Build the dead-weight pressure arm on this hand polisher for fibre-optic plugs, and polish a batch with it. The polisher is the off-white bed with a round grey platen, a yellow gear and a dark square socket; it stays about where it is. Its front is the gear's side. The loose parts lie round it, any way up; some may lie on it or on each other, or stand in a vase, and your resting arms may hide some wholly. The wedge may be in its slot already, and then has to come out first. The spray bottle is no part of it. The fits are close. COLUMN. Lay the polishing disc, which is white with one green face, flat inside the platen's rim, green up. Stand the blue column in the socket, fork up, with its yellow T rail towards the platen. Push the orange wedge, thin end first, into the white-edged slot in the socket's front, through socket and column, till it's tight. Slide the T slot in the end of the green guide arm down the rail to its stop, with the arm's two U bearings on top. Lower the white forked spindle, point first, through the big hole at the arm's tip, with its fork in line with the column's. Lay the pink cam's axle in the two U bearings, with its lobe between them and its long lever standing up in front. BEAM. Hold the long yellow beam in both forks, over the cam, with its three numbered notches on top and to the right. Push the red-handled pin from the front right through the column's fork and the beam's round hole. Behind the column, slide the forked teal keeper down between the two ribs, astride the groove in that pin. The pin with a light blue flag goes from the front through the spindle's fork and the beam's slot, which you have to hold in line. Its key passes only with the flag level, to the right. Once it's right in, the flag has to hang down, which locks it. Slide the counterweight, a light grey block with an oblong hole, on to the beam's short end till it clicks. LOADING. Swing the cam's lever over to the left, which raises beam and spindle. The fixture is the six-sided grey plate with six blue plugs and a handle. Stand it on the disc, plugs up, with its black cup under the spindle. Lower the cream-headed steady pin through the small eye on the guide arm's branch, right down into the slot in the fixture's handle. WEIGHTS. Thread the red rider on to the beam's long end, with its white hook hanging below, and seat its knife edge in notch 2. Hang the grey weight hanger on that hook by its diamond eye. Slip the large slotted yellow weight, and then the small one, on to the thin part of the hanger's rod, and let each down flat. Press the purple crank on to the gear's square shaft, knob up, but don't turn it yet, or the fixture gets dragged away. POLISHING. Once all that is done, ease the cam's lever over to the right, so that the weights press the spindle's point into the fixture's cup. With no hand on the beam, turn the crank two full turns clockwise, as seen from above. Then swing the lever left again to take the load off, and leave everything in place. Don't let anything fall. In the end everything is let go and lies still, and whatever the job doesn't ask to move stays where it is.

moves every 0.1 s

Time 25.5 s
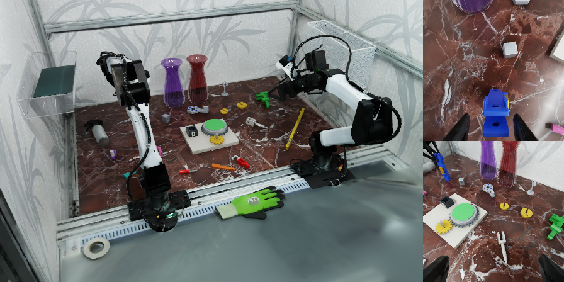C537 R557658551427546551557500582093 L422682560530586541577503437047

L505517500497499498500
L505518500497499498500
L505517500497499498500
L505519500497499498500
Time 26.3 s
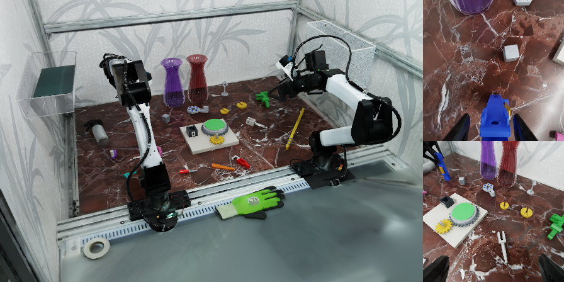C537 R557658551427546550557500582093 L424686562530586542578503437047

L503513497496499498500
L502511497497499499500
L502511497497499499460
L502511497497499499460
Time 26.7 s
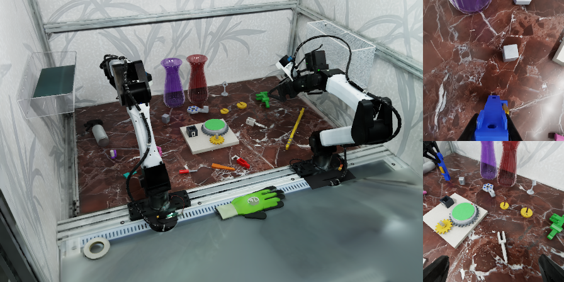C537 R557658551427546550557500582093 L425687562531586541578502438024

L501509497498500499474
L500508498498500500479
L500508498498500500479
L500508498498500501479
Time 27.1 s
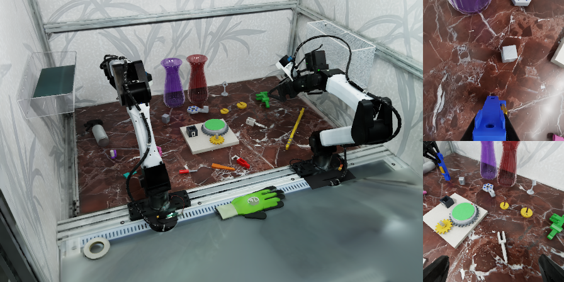C537 R557658551427546550557500582093 L425687562532585541578501438022

L499508498
L499508498
L499508498
L499508498
L499508498
L499508498
L499508498
L499508498
L499508498
L499508498
L499508498
L499508498
L499508498
L500493499499500500490
L500478499500500500490
L500468499
L500459499
L500451500
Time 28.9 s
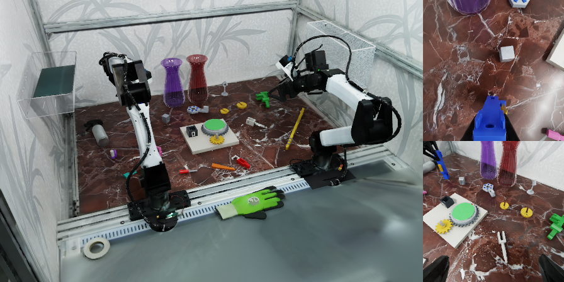C537 R557658551427546550557500582093 L425682562532586539578499438022

L500448500503500501490
L501461498
L502474497
L502484496
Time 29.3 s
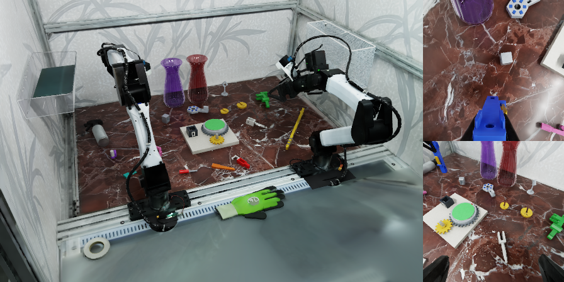C537 R557658551427546550557500582093 L425675562532586539578499438022

L501484498
L500483500503500501490
L499482502504500501490
L499482502504500501490
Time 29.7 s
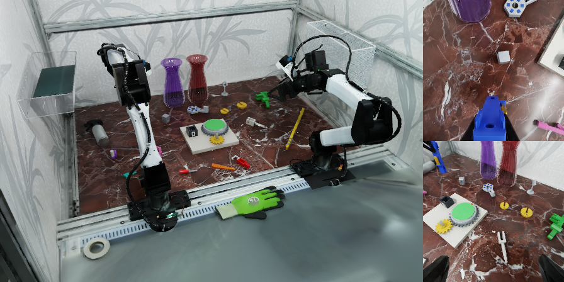C537 R557658551427546550557500582093 L425675561533586538578498438022

L499485502504500501490
L500490500
L501493499
L501493499
L501493499
L501494499
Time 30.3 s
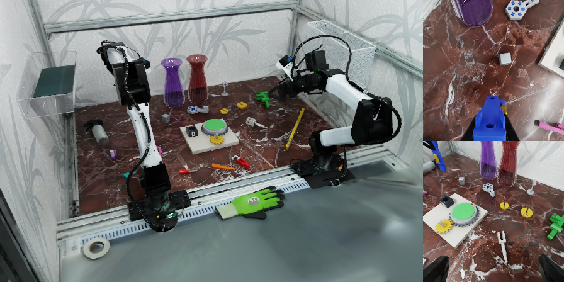C537 R557658551427546550557500582093 L425673562532586540578500438022

L502494499
L502496500
hold
L501503500
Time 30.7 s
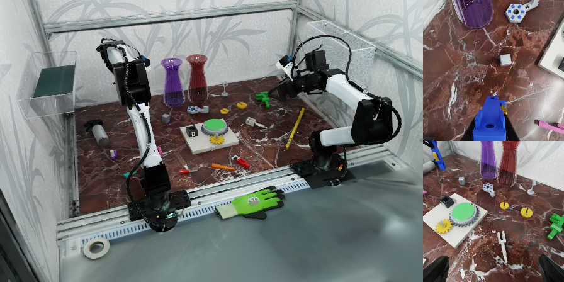C537 R557658551427546550557500582093 L425670562531585541578501438022

L500503500
L500503500
L500502501
L501502501
L500502501
L500502501
L499502500
L500502500
L510502500497496501490
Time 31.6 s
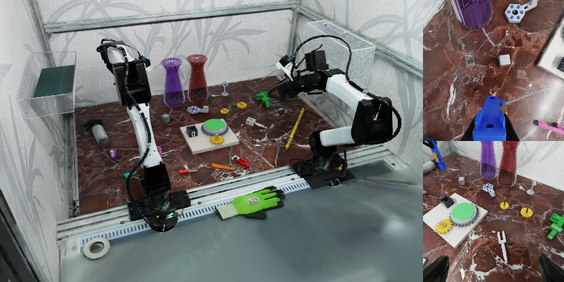C537 R557658551427546550557500582093 L425671562532585541578501438022

L521501500494492501490
L533500499491486503490
L539494498490481505490
L524492497493482506490
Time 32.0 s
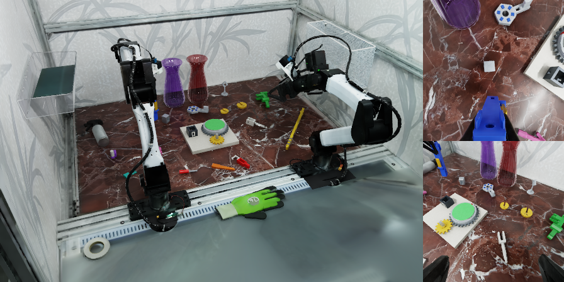C537 R557658551427546550557500582093 L439673562530589535583495444022

L519492496494478507490
L517495494494475507490
L522496491494471508490
L529493492495470509490
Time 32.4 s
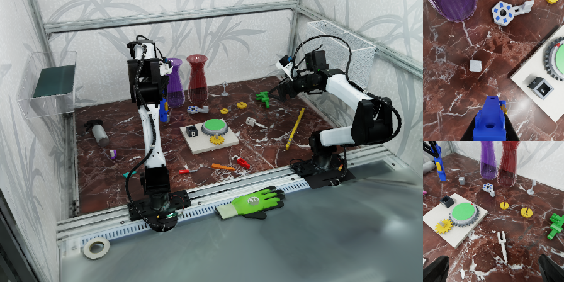C537 R557658551427546550557500582093 L450672559519593532592494461022

L529490491499469509490
L523489492501467509490
L518490490504465508490
L516488491506465508490
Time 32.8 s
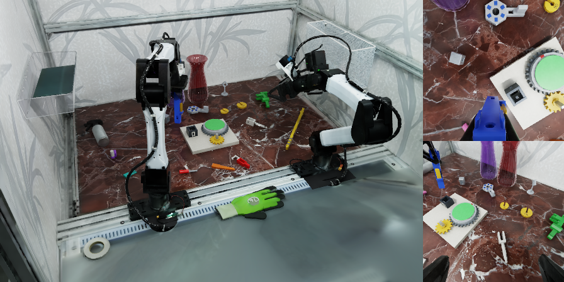C537 R557658551427546550557500582093 L464671554507594533598498483022

L514488490509465507490
L513486491512465507490
L510487492513467506490
L507487494515468505490
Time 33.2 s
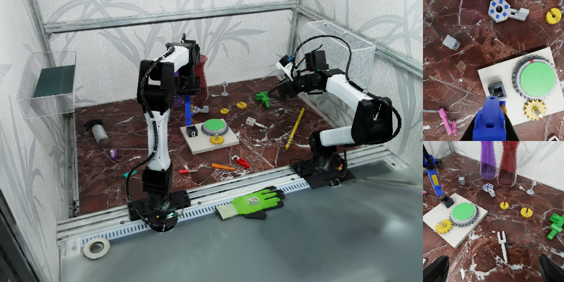C537 R557658551427546550557500582093 L474670549497593537600501505022

L501489498514472505490
L497491500514476504490
L494495502513479504490
L493499502513482504490
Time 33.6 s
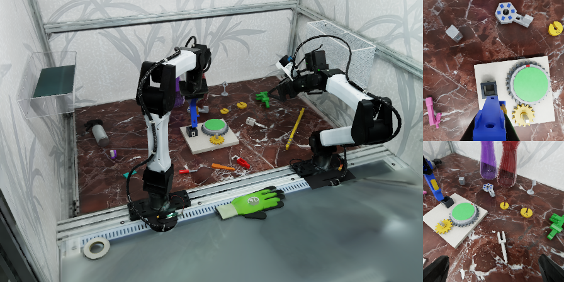C537 R557658551427546550557500582093 L478670545490590542597500524022

L491497505511486505490
L490497508510489505490
L488496510509491505490
L487498509508493506490
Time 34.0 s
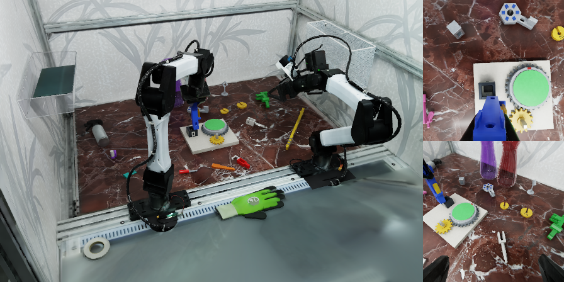C537 R557658551427546550557500582093 L479673545487589544595498531022

L488498507507494506490
L488498507507495506490
L489497508507495506490
L489497507507495506490
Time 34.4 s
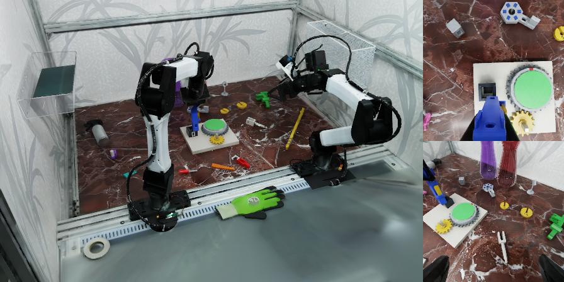C537 R557658551427546550557500582093 L479675545487588545595498532022

L489497507506495507490
L489497506505496507490
L489497506504496507490
L488497506504496506490
L488497506504496506490
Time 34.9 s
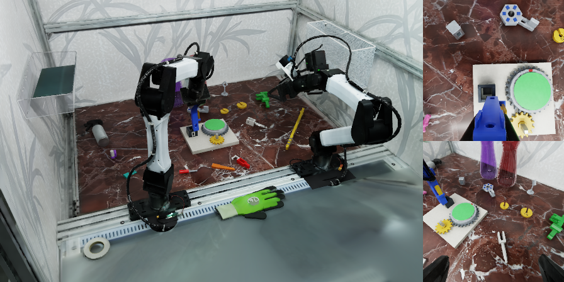C537 R557658551427546550557500582093 L479675545487588546595497532022

L489496506504496506490
L490497505504496506490
L491497504503497505490
L492497503502497504490
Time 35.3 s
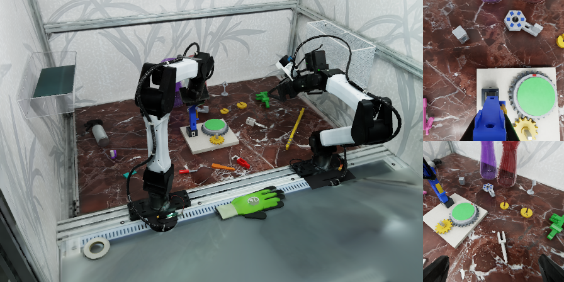C537 R557658551427546550557500582093 L477675546482586548594500534022

L495497502501498503490
L498498501
hold
hold
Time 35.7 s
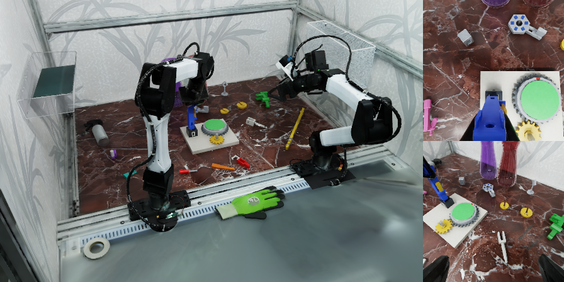C537 R557658551427546550557500582093 L476674546480585549593502536022

hold
hold
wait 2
L501501502
L500503502500500499490
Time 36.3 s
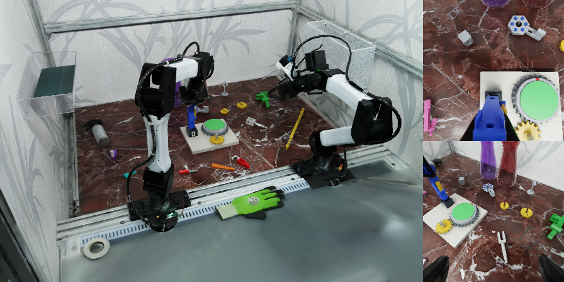C537 R557658551427546550557500582093 L476674546480585549593502536022

L500505502
L501506501
L502507501
L502508501
L502509501
L502510500
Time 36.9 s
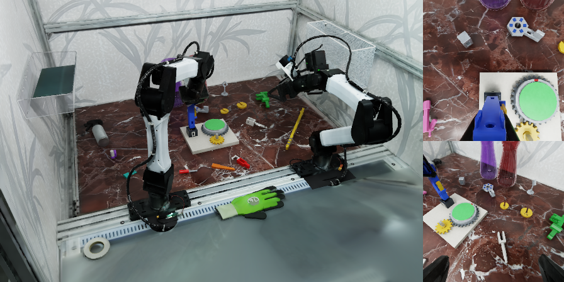C537 R557658551427546550557500582093 L476674547480584550593501536022

L501510500
L501510499
L501511499
L501511498
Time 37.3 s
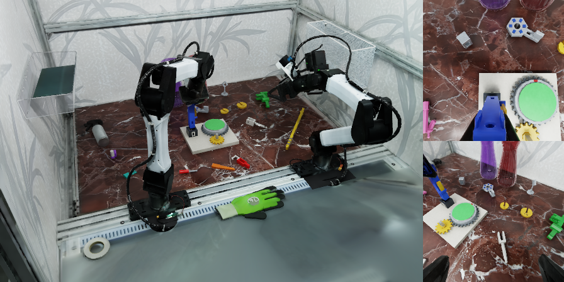C537 R557658551427546550557500582093 L476674547480584550593501536022

L501509498
L501506499
L502502500
hold
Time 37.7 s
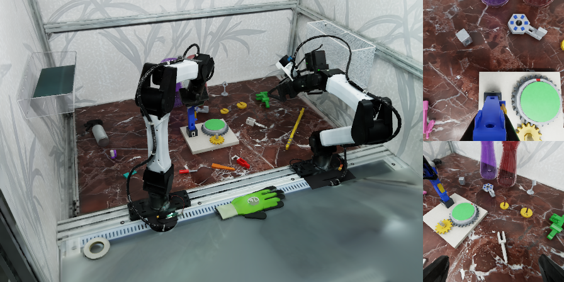C537 R557658551427546550557500582093 L476676547480585549593501536022

hold
hold
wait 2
L499502500
L499504501
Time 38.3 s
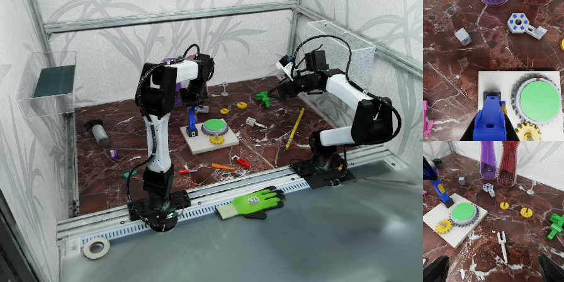C537 R557658551427546550557500582093 L476676547480585549593501536022

L499505500
L500506500
L500504500
hold
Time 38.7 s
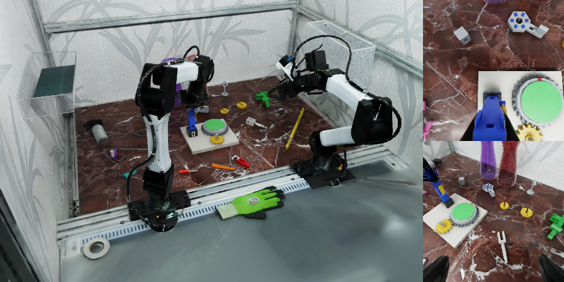C537 R557658551427546550557500582093 L476678547480585549593501536022

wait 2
L500504500
L500508500
L500510501
L500511501
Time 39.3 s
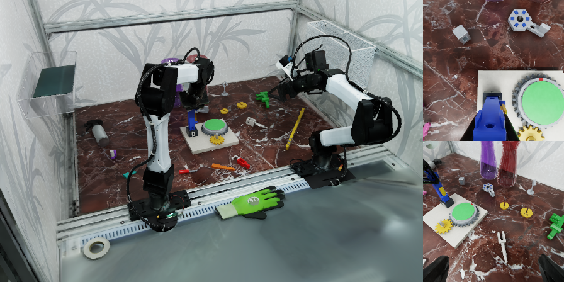C537 R557658551427546550557500582093 L476680547480585549593501536022

L500511501
L500510500
L500507500
L500507500
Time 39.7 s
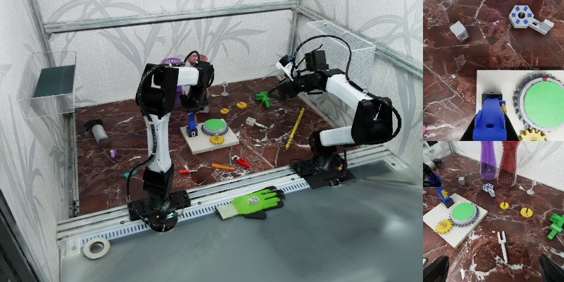C537 R557658551427546550557500582093 L476683547480585549593501536022

L500508500
L500507501
L500506500
L500504500
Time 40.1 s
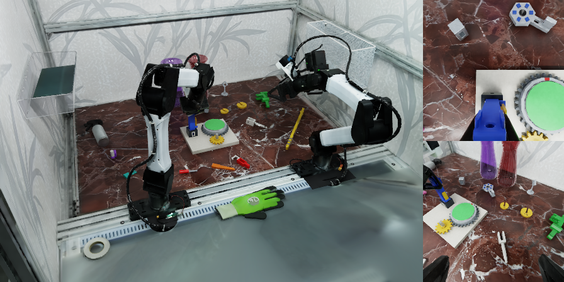C537 R557658551427546550557500582093 L476685547480585549593501536022

L500504500
L500504500
L500503500
L500503500
L500503500
L500503500
L500503500
L500503500
L500503500
L500503500
L500503500
L500503500
L500503500
L500503500
L500503500
L500502500
L501501500
L500501500500500500517
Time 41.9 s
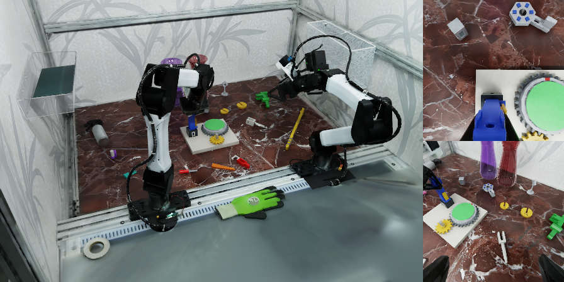C537 R557658551427546550557500582093 L476685547480585549593501536023

L500501500500500500517
L500501500500500500515
hold
L499500497
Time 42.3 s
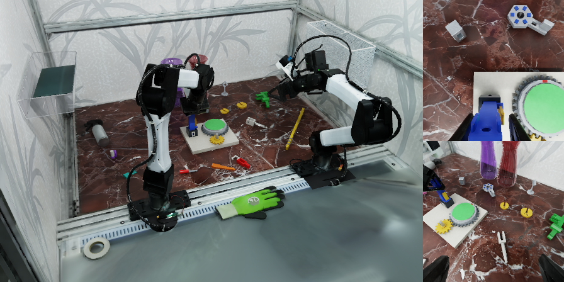C537 R557658551427546550557500582093 L477685548481584551593500536038

L499500497
L501496494
L503491492
L504483489
L505475488
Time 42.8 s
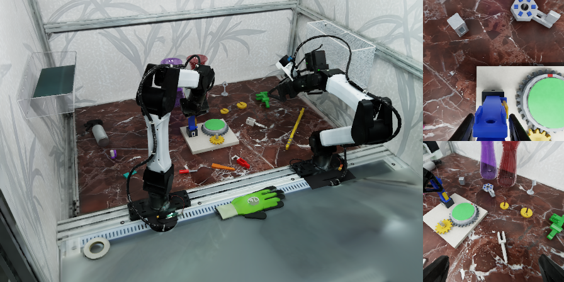C537 R557658551427546550557500582093 L477686545480586547594502535038

L506468488
L505462487503499499500
L508463483501504501500
L512466479499509503500
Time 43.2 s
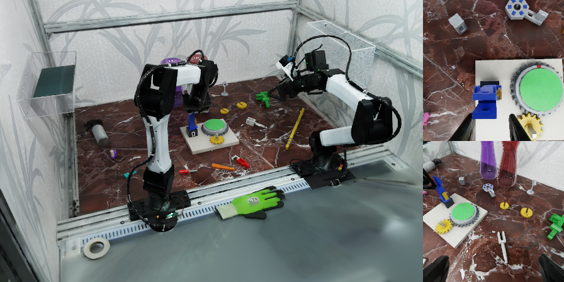C537 R557658551427546550557500582093 L480679541482586547594502533038

L515479478496516506500
L516489479493520508500
L515496481492523508500
L516498483492525508500
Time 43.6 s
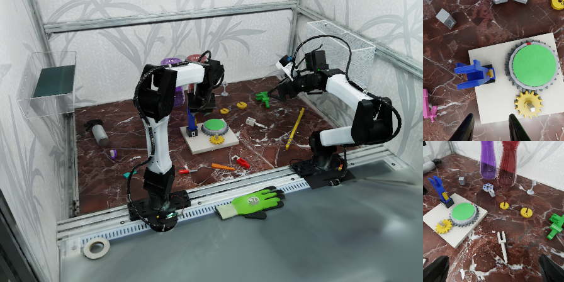C537 R557658551427546550557500582093 L485678535484589544598510514038

L518500484492526507500
L518502484492527507500
L518504483492527507500
L517506482492527508500
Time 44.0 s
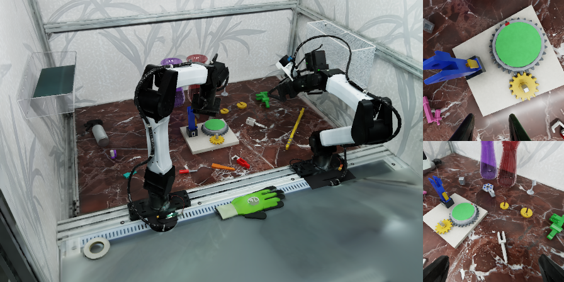C537 R557658551427546550557500582093 L491680531489591540598516489038

L517509481491527508500
L516511479491528508500
L514513479490528508500
L513514478490528508500
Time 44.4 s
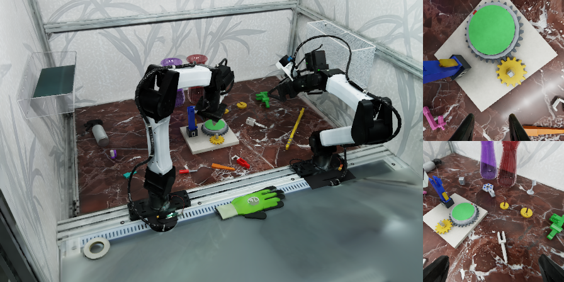C537 R557658551427546550557500582093 L496682526494593536590521463038

L513513478490528508500
L513513477490528507500
L513513476490528507500
L512513476490528507500
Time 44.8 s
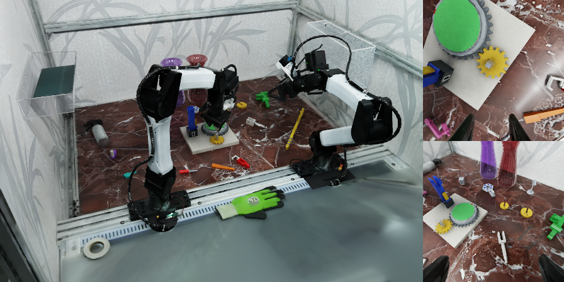C537 R557658551427546550557500582093 L500685521497595530576522439038

L512513475491528507500
L511513475491529506500
L510512475491529506500
L510511475491528505500
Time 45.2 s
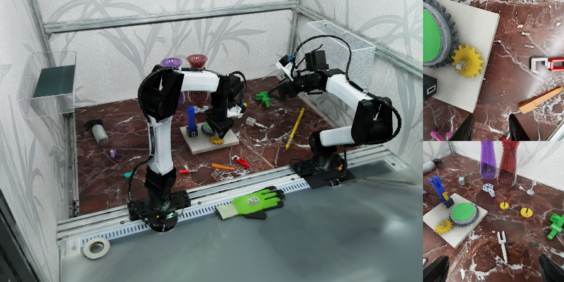C537 R557658551427546550557500582093 L504689515499597524556520420038

L510511475491529505500
L509511473490529505500
L509511473490529505500
L508511472490529504500
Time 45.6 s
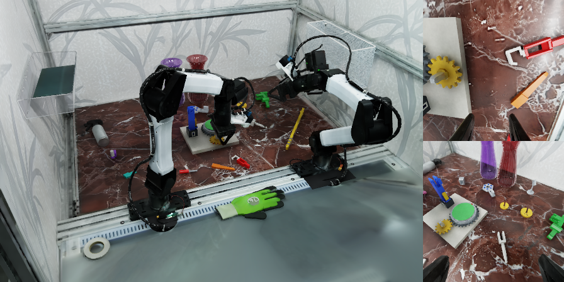C537 R557658551427546550557500582093 L507691509500599517531516406038

L507511471490529504500
L506511471490529504500
L506511471490529503500
L505511472490527503500
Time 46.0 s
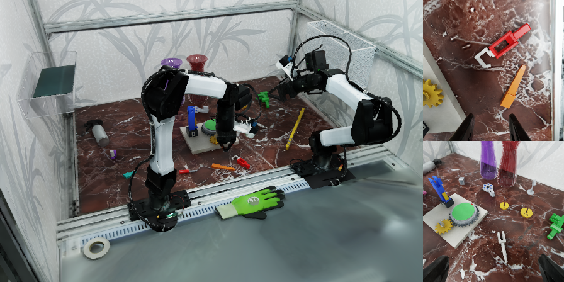C537 R557658551427546550557500582093 L510694503501599510505510401038

L503509478492521502500
L502510482494516502500
L500511485495512501500
L501512487495510501500
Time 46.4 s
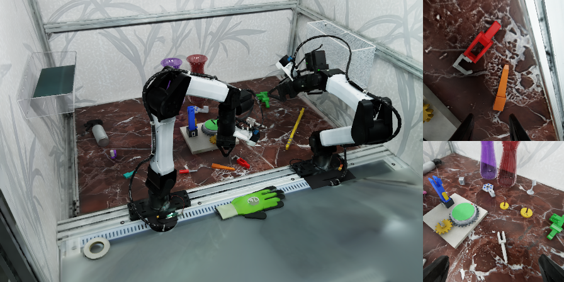C537 R557658551427546550557500582093 L510697499500600505490505401038

L502511489495508500500
L503510491496507500500
L502509490496507500500
L502509489496507500500
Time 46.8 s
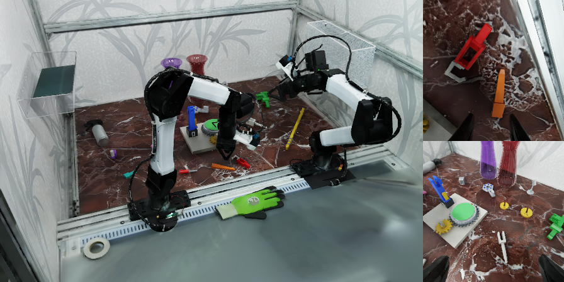C537 R557658551427546550557500582093 L511700498500600504484504401038

L502507490496506500500
L502505492497505500500
L501503493497503500500
L500502493497502500500
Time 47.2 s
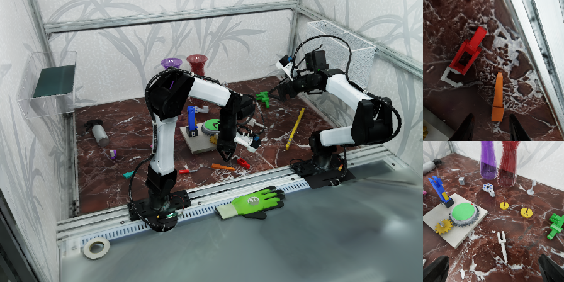C537 R557658551427546550557500582093 L511701498501600504481504402038

L500502493497502500500
L499502493497502500500
L499501493497502500500
L499501495
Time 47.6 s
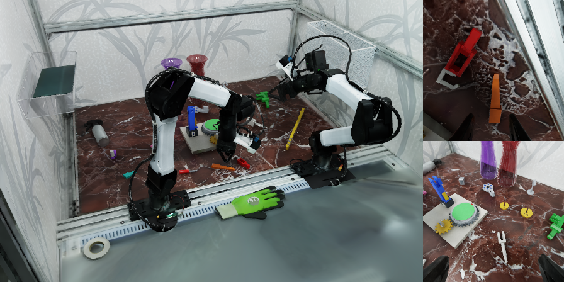C537 R557658551427546550557500582093 L512702497501600502480502402038

L499500497
L499500498
L499500498
hold
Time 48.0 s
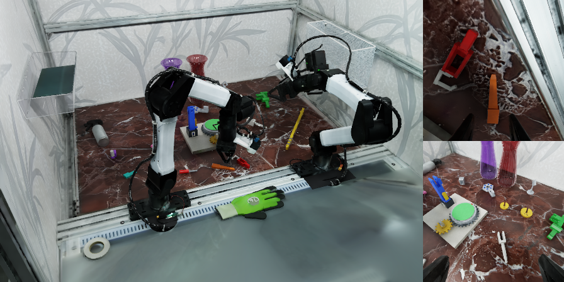C537 R557658551427546550557500582093 L511702496501600501479501402038

hold
L500508501501499501500
L500515501
L501516502
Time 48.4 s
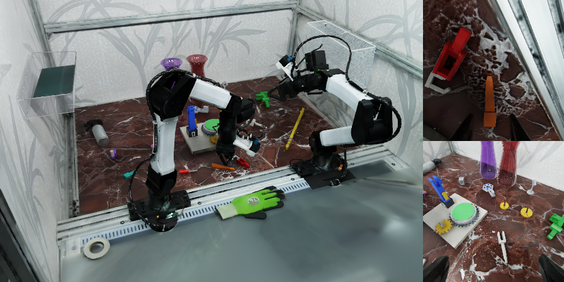C537 R557658551427546550557500582093 L511704495499600499479499402038

L502515503503499500500
L504511506504499499500
L504511506504499500500
L503510507504499500500
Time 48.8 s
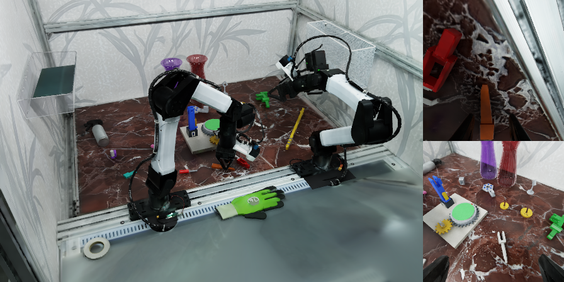C537 R557658551427546550557500582093 L511708494499600499478499402038

L503508506504499500500
L502508506504498500500
L502508506504498500500
L501509506504498501500
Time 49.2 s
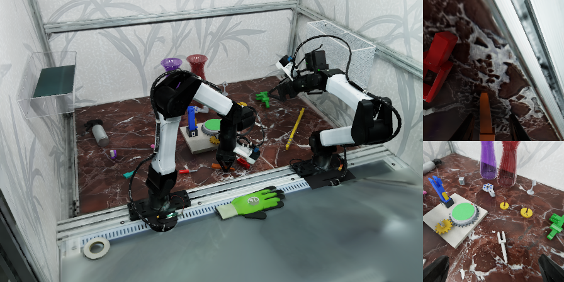C537 R557658551427546550557500582093 L511711494498600500478499403038

L501506506504498501500
L502503506504498500500
L501501506504498500500
L501500506503498500500
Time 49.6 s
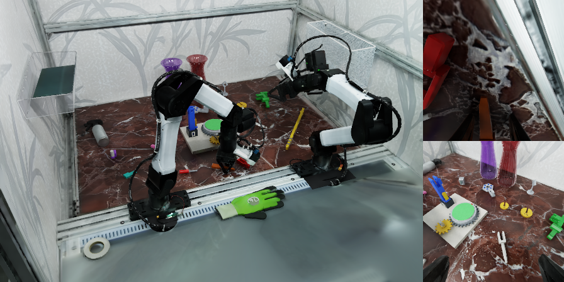C537 R557658551427546550557500582093 L511712494498600500477500403038

L501500506503498500500
L501500506503498500500
L501500505503498500500
L501500504
